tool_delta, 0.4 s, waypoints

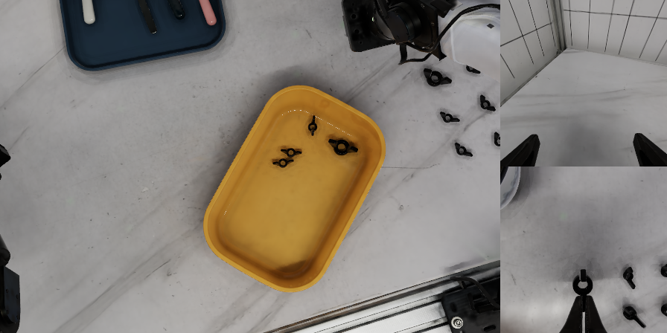R 158 728 307, -1 93 36, 97 -8 22, 5. L -394 673 131, -57 32 76, 79 -3 61, 91. Camera 772, -1 99 15, 100 1 0

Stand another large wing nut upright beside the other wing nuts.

R493505517498498503495 L500500500500500500501
